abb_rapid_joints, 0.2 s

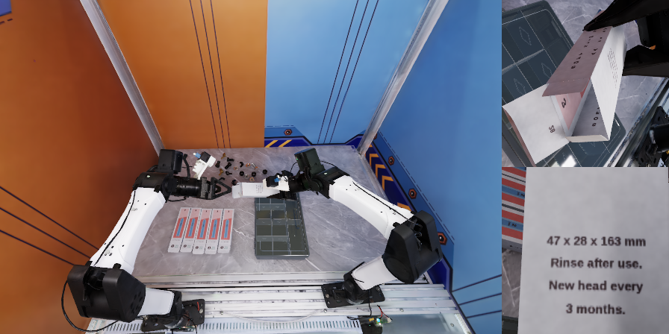R joints 22 85 69 -30 -38 -61, 319 -59 222, 27 78 -57, 92 -3 38, 48. L joints -12 82 80 -53 55 1, 292 106 292, 16 -86 -49, -57 -49 66, 79. Camera -123 35 847, 67 -4 -74, -10 -99 -3
T_ROB_R: MoveAbsJ [22.5,84.8,68.6,-29.9,-38.2,-60.6], vmax, fine, tool0;
T_ROB_R: g_MoveTo 48.0;
T_ROB_L: MoveAbsJ [-11.6,82.0,79.9,-53.2,54.5,0.8], vmax, fine, tool0;
T_ROB_L: g_MoveTo 78.7;

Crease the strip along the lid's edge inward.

T_ROB_R: MoveAbsJ [22.0,84.0,67.4,-28.6,-40.8,-60.7], vmax, fine, tool0;
T_ROB_R: g_MoveTo 36.1;
T_ROB_L: MoveAbsJ [-11.1,80.2,78.0,-51.7,54.8,38.8], vmax, fine, tool0;
T_ROB_L: g_MoveTo 79.5;
